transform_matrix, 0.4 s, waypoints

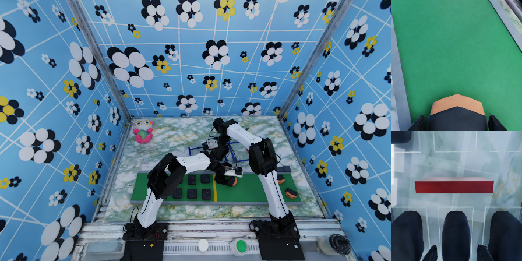R 421 -74 31, -3 16 -99, 98 18 0, 39. L 227 -123 54, -25 -65 -71, -94 35 1, 63. Camera -112 64 893, 63 0 -77, -1 -100 -1
right matrix: -0.176 0.984 -0.031 0.421 0.971 0.179 0.159 -0.074 0.162 -0.002 -0.987 0.031; gripper: 0.039
left matrix: -0.247 -0.936 -0.251 0.227 -0.671 0.352 -0.652 -0.123 0.699 0.008 -0.715 0.054; gripper: 0.063

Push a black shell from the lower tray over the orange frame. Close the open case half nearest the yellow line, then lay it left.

right matrix: -0.176 0.984 -0.033 0.419 0.971 0.179 0.160 -0.073 0.163 -0.004 -0.987 0.029; gripper: 0.038
left matrix: -0.245 -0.936 -0.252 0.227 -0.673 0.352 -0.651 -0.123 0.698 0.010 -0.716 0.053
